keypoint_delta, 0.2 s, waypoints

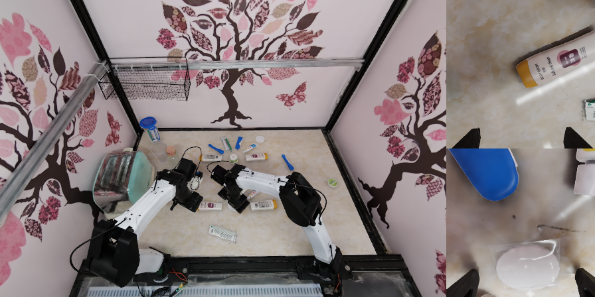R 35 865 386, 0 100 0, 72 0 -69, 85. L -149 782 358, 8 99 15, 88 0 -47, 73. Camera 881, -1 77 64, 100 1 0

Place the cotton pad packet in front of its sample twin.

R503506501497500502504500496 L500500501504501496496501501
